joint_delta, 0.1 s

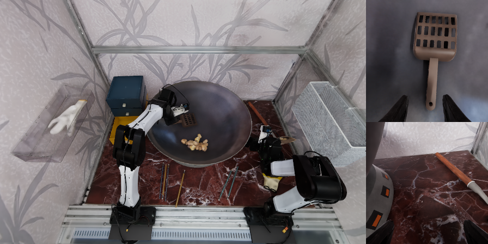R joints -3 90 19 48 -1 4, 381 -323 86, 92 -4 -39, -7 -100 -6, 88. L joints -17 119 100 -43 4 51, 484 139 123, 42 -21 -88, -87 -38 -33, 44. Camera -117 70 881, 60 1 -80, 1 -100 -1

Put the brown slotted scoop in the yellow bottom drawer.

L495510513481499500499
